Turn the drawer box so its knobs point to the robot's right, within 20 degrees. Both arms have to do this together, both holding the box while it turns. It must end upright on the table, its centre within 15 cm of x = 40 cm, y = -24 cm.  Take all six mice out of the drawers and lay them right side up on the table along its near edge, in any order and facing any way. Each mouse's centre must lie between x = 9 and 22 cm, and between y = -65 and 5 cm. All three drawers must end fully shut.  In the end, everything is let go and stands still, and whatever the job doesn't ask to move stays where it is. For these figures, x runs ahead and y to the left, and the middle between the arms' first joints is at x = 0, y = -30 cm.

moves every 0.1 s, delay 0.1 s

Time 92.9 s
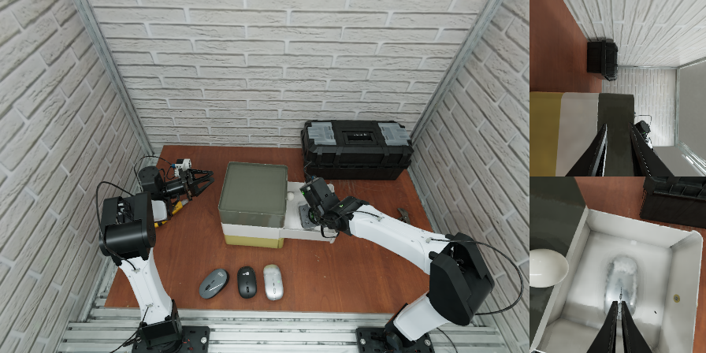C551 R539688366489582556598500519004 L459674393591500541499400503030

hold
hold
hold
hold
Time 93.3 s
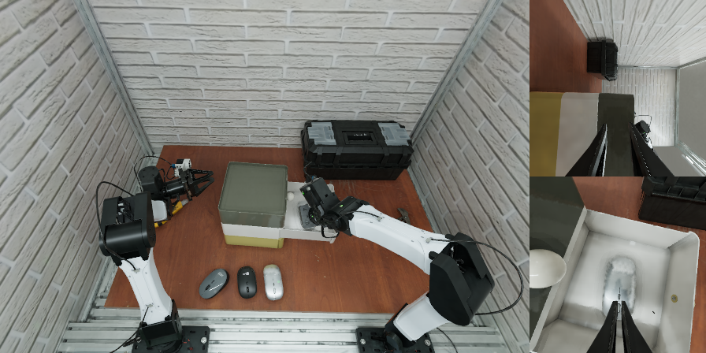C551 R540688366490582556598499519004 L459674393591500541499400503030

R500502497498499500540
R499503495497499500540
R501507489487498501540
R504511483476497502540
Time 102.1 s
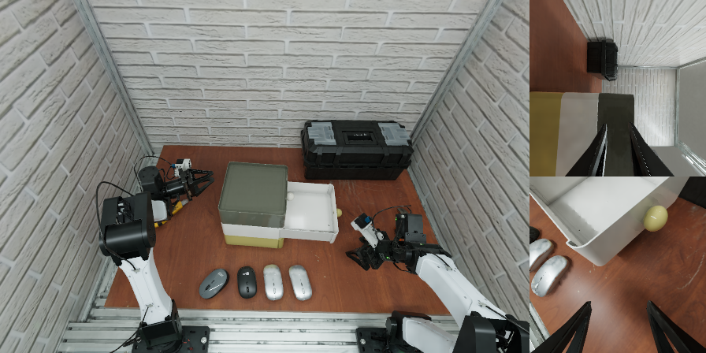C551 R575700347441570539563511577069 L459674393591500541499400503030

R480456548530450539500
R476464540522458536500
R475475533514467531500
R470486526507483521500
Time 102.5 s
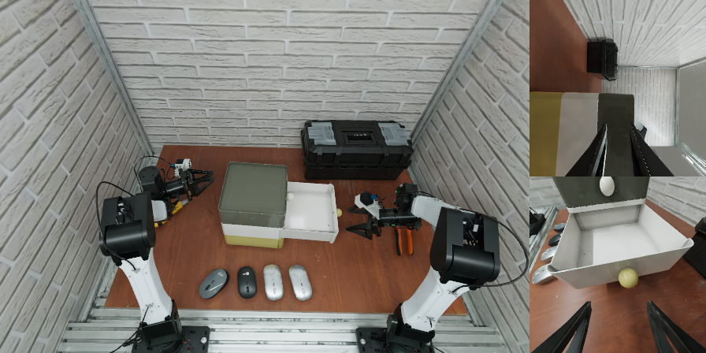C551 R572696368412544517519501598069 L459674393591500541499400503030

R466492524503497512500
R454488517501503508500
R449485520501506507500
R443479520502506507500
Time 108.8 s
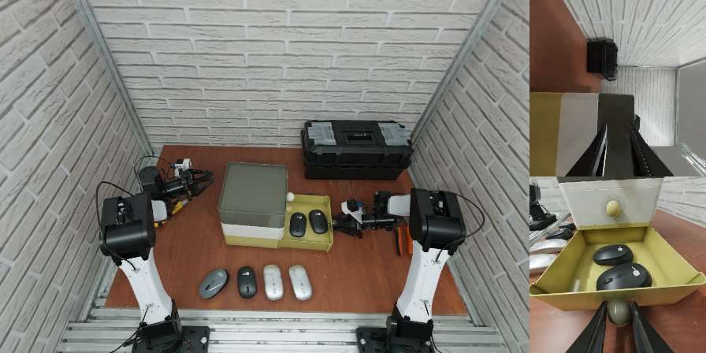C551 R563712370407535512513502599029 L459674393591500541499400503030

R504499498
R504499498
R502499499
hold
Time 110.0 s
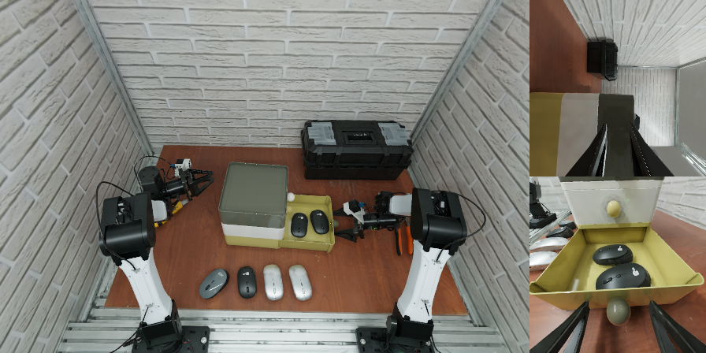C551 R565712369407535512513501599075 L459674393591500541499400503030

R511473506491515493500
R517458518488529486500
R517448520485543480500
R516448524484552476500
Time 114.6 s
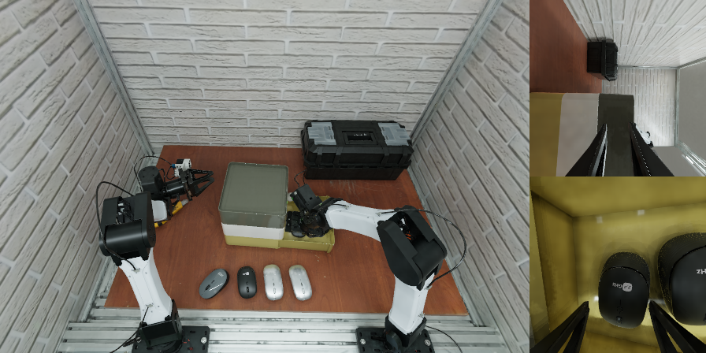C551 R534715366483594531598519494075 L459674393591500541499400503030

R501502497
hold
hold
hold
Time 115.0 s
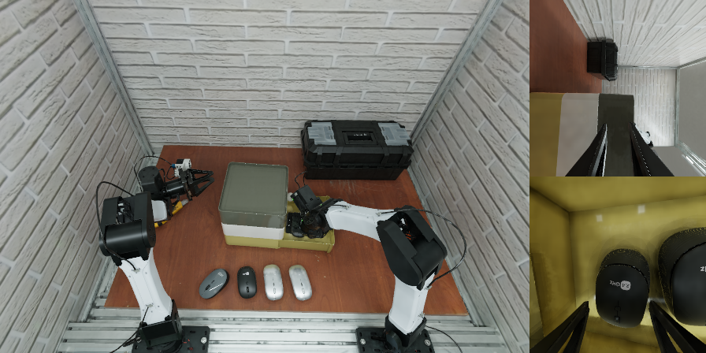C551 R534716365483594530598520494075 L459674393591500541499400503030

hold
R500499500500500500465
R500499500499500500465
R501499499499500500482
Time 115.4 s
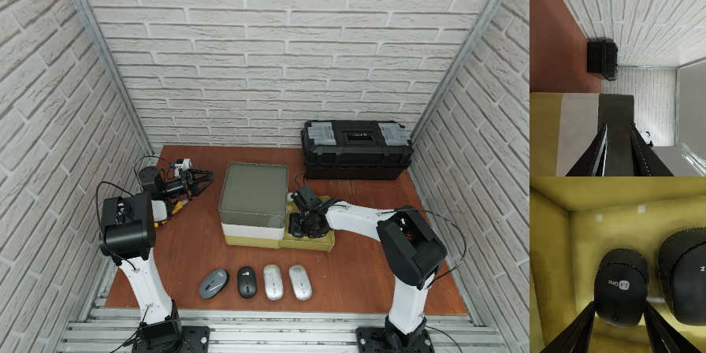C551 R534716365483594530598520494058 L459674393591500541499400503030

R502499498499500499483
R503494496498500498483
R505489493496500498483
R508474491495500497490
R511460489495500496490
R512443486497501497490
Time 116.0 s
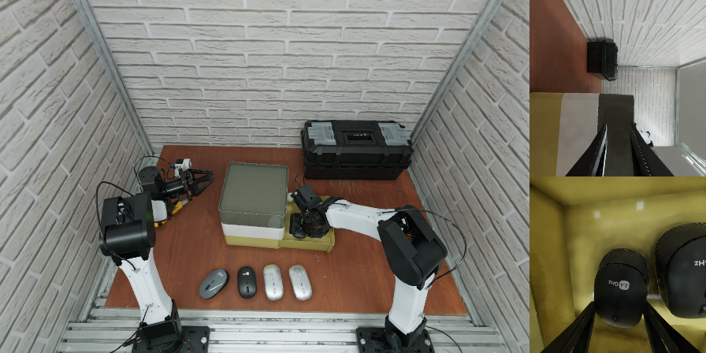C551 R536714363486596525599516494058 L459674393591500541499400503030

R512430485499503499490
R516428469501505500490
R521433454502507499490
R527446439502508498490
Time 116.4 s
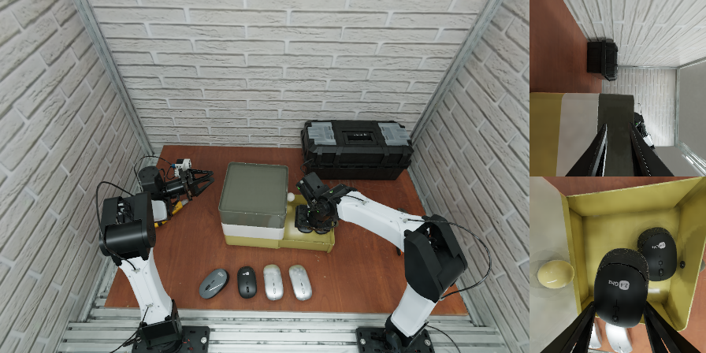C551 R539693357486595526598517491058 L459674393591500541499400503030

R527458430501507498490
R521484438503508500490
R515502450507509504490
R509525461507508504490
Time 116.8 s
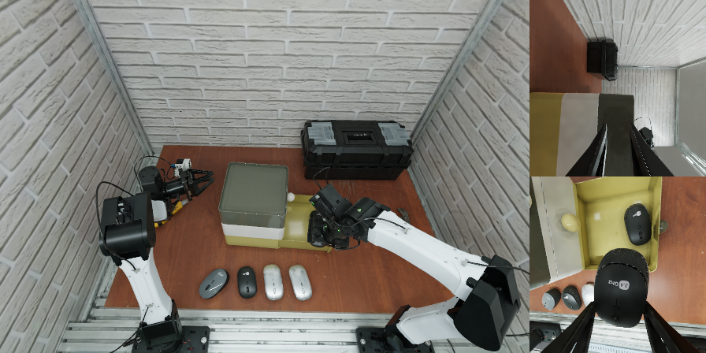C551 R545685336485595529598519489058 L459674393591500541499400503030

R504534471508507506490
R500538480508507506490
R499539483508507507490
R496535490508505507490
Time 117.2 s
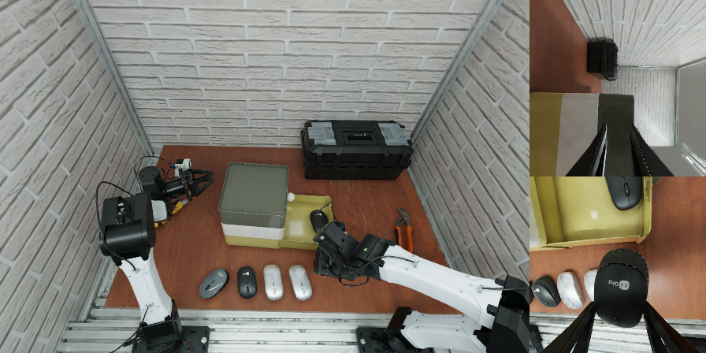C551 R549702322486595529598518487058 L459674393591500541499400503030

R493532495508504507490
R491524502507502507490
R490520506507501505490
R496515505504501502490
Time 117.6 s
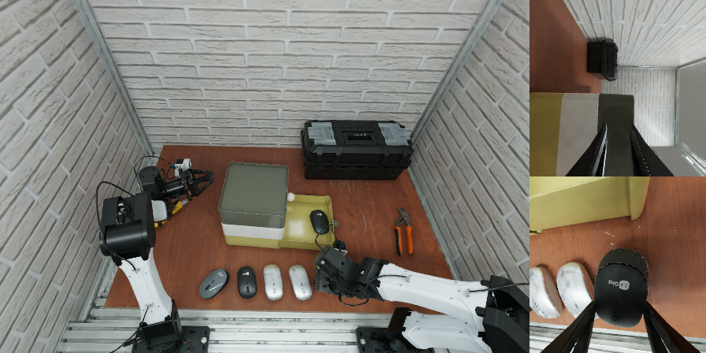C551 R550714318484594530597520487058 L459674393591500541499400503030

R501512501502500499490
R502504501
R500500502
R499498503
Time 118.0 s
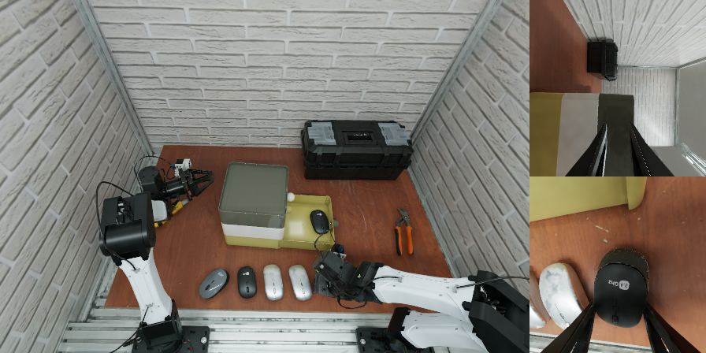C551 R550718318485594530597519487058 L459674393591500541499400503030

R499498503
R500498503
R500498502
R500498502
R500498502
R500498502
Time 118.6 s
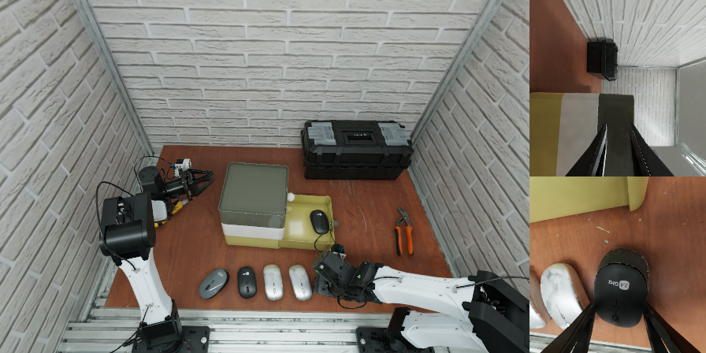C551 R550718318485594531597519488058 L459674393591500541499400503030

R500499502
hold
hold
hold
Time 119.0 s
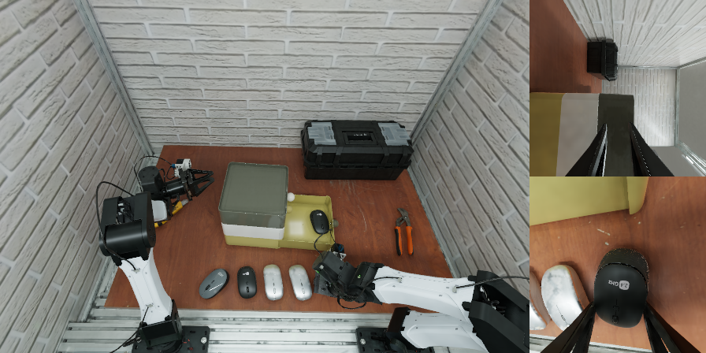C551 R550717318486594532597519488058 L459674393591500541499400503030

hold
R500499499500500500515
R501499499499500499515
R502499498499500499512
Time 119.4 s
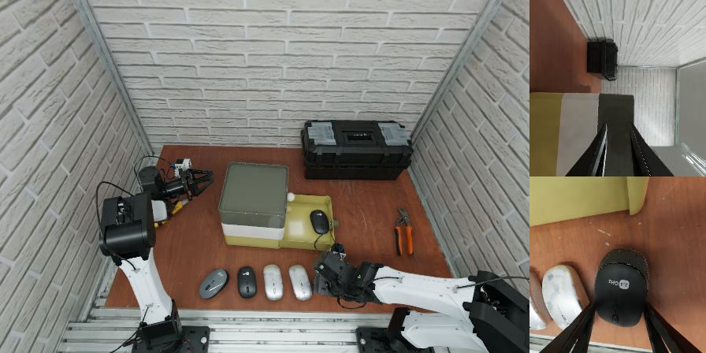C551 R550717319485594532597520488071 L459674393591500541499400503030

R503500497498501498500
R506494495497500497500
R508488493496500495500
R508471493495497494500
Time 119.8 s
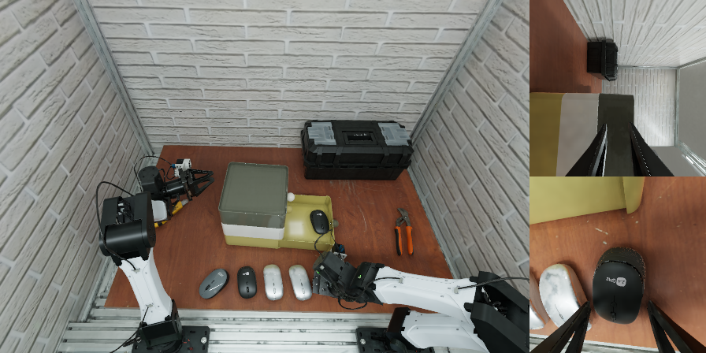C551 R552717317487594531598517487071 L459674393591500541499400503030

R508458494493495494500
R502454516490488493500
R498458534487482491500
R499468551483481487500
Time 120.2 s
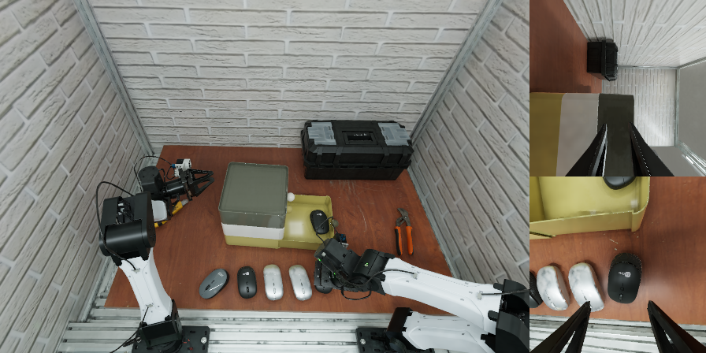C551 R550701325489595528599514491071 L459674393591500541499400503030

R500475555481479486500
R504481557480480484500
R507485559481482483500
R507496559481483483500
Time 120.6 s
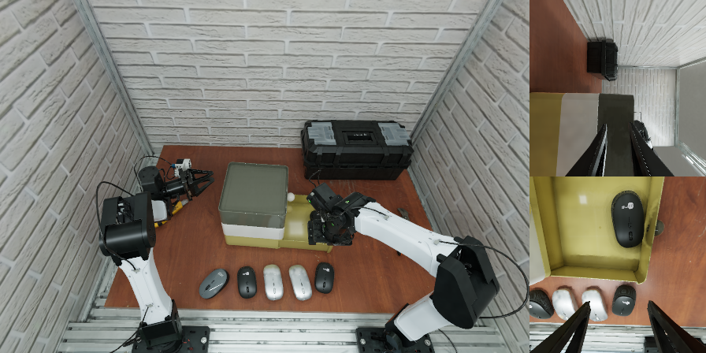C551 R549692351500599515600500503071 L459674393591500541499400503030

R508506559481484482500
R510519556482486483500
R510528551482488483500
R507531534488494490500
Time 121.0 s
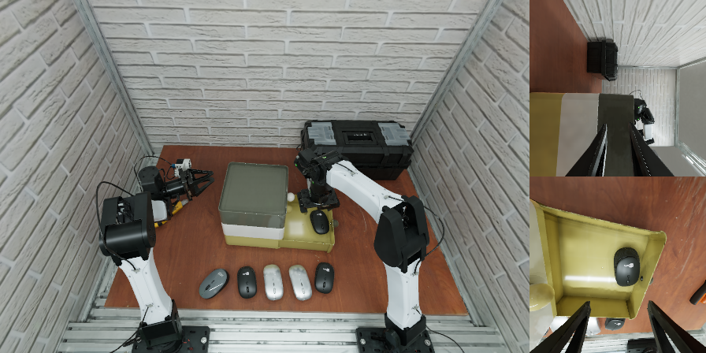C551 R547695376512599506598487515071 L459674393591500541499400503030

R502530520494499497500
R504519501495501500500
R502509499497501501500
R502508498496501501500
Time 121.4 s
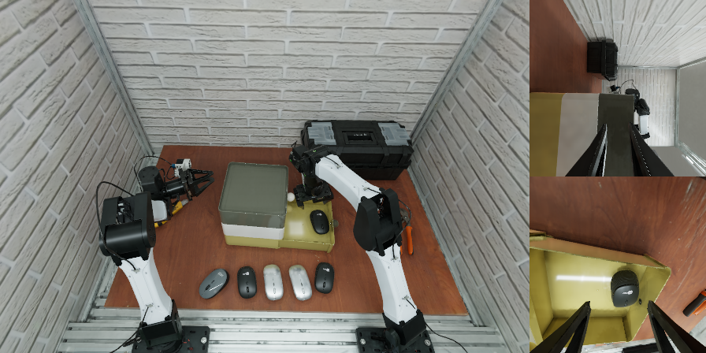C551 R547701382514599504598485516071 L459674393591500541499400503030

R503508497496500500500
R503508496496500500500
R503508496496500500500
R503508496496501500500
R502507497496500500500
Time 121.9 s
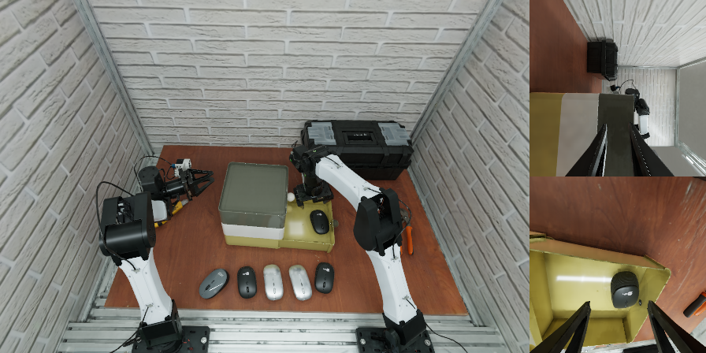C551 R547701382514599504598485516071 L459674393591500541499400503030

R501506496496500500500
R499504496
R499500498
R499497500
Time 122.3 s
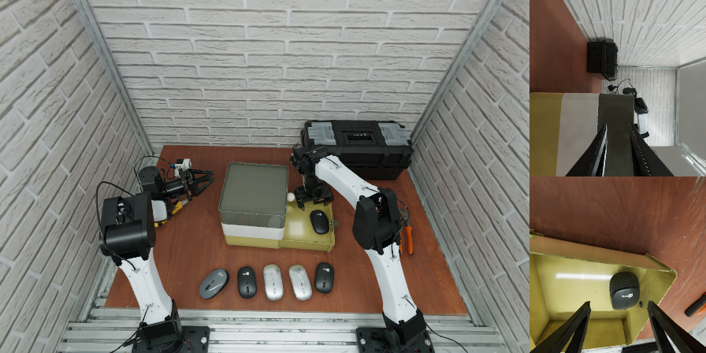C551 R548704381515599500598485516071 L459674393591500541499400503030

R499497501
R499497502
R499498502
R499498501
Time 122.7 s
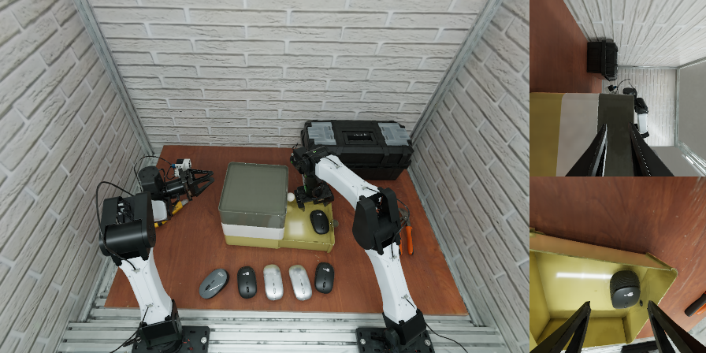C551 R548703381514599500598486516071 L459674393591500541499400503030

hold
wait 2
R504504503503503496500
R508508506506505492500
R509517508506504493500
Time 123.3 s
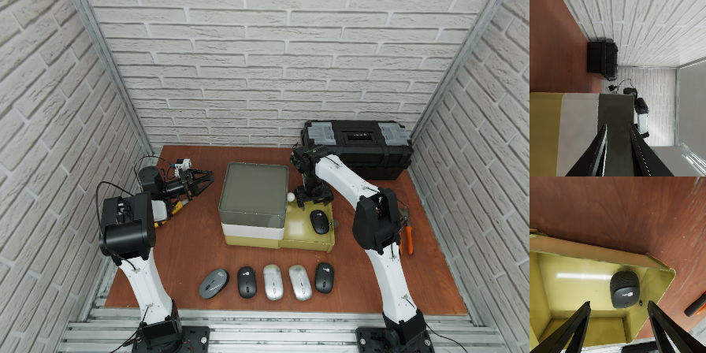C551 R548703382516599501598484515071 L459674393591500541499400503030

R510526509506502495500
R507529508504501498500
R506528508504500500500
R506520504502500499500
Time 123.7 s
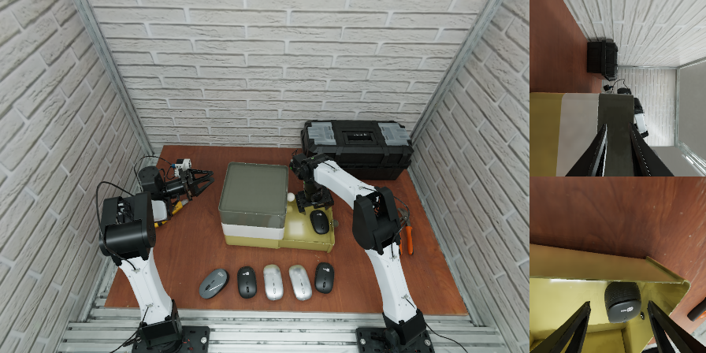C551 R550712381519598502597481514071 L459674393591500541499400503030

R510517498499501498500
R508510498
R506507499
R504505500
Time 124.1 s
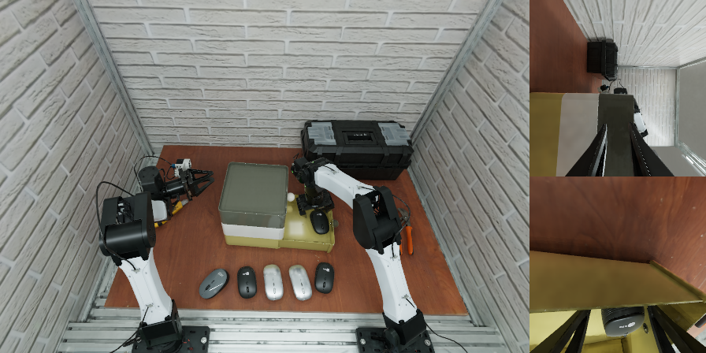C551 R551715381519598500597481514071 L459674393591500541499400503030

R503505500
R503505500
R503505500
R503504500
R503502500
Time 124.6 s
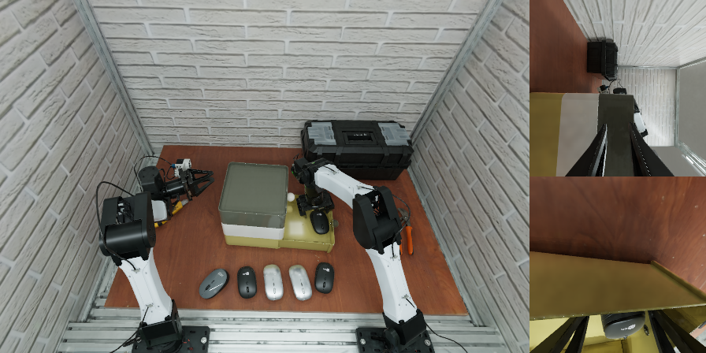C551 R551716381520598500597481514071 L459674393591500541499400503030

R503502500
R502501500
hold
hold
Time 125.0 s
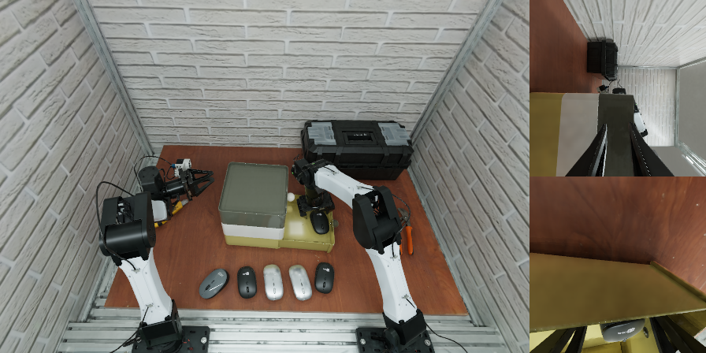C551 R552716381521598500597480514071 L459674393591500541499400503030

hold
hold
R500499501501500500469
R500499501501500500469
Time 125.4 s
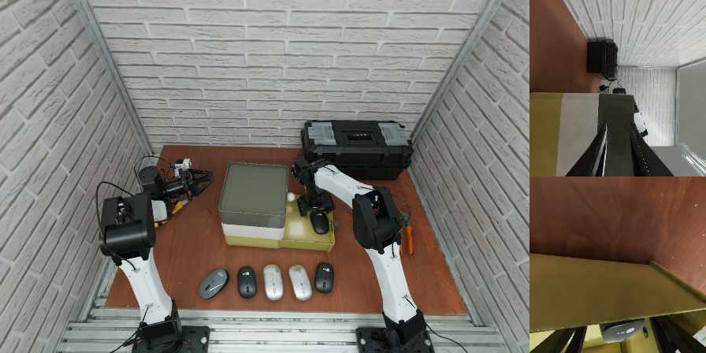C551 R552716381521598501597479514058 L459674393591500541499400503030

R500499500500500500483
R500500500500500500486
R500500500500500500486
R500500500500500500486
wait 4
R501492495498500499490
R502484491496501498490
R502467487495501497490
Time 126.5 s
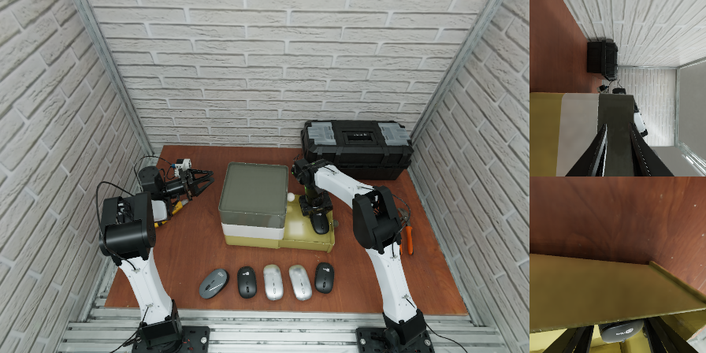C551 R552716380521598500597479514056 L459674393591500541499400503030

R501452485494501497490
R499443487499501499490
R498440489504502501490
R502437477507503503490
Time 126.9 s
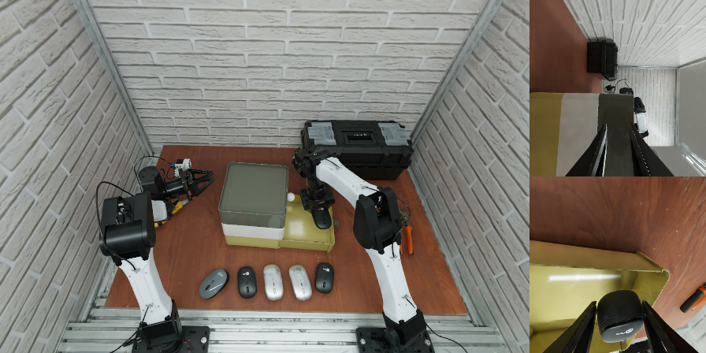C551 R553705380522598498597478513056 L459674393591500541499400503030

R505427468510504505490
R515424452510505506490
R522430441509505505490
R527454433505506503490
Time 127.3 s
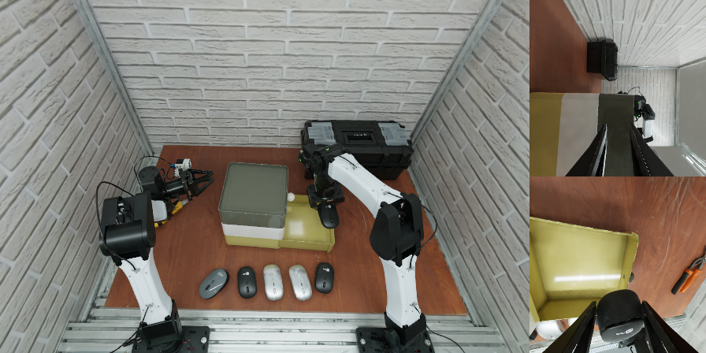C551 R557685368518598506598481508056 L459674393591500541499400503030

R527473432502507502490
R522502440498506500490
R517522451497506499490
R510539466500505501490
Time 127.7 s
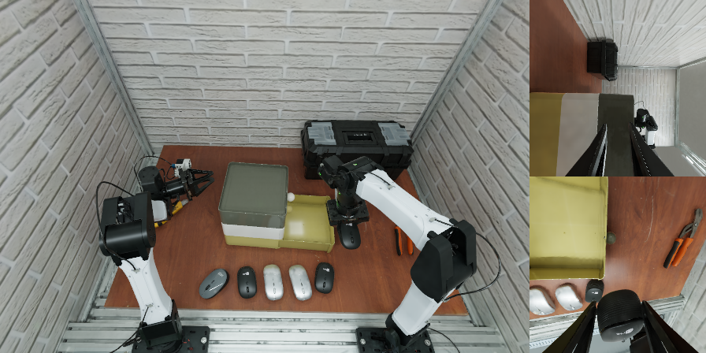C551 R567683346521598501598479503056 L459674393591500541499400503030

R505547477505504504490
R503548482509504506490
R501546484510504507490
R498541490510503507490
